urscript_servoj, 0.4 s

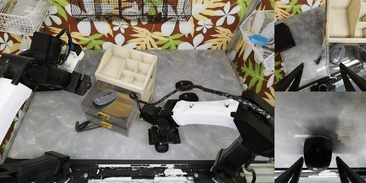R joints 57 92 51 -51 0 55, 128 -94 24, -2 -2 -100, 4 -100 2, 78. L joints -16 64 80 -71 3 5, 251 225 280, 53 -20 -82, -38 -93 -1, 91. Camera -149 17 761, 60 0 -80, 0 -100 0
servoj([0.9981, 1.6019, 0.8899, -0.8838, -0.0017, 0.9609]) # right
rq_move(48) # right
servoj([-0.2808, 1.1144, 1.4007, -1.2429, 0.0524, 0.0945]) # left
rq_move(12) # left

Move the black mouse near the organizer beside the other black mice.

servoj([1.0021, 1.6083, 0.8892, -0.8627, 0.0034, 0.9739]) # right
rq_move(47) # right
servoj([-0.2808, 1.1144, 1.4007, -1.2419, 0.0524, 0.0945]) # left
rq_move(9) # left
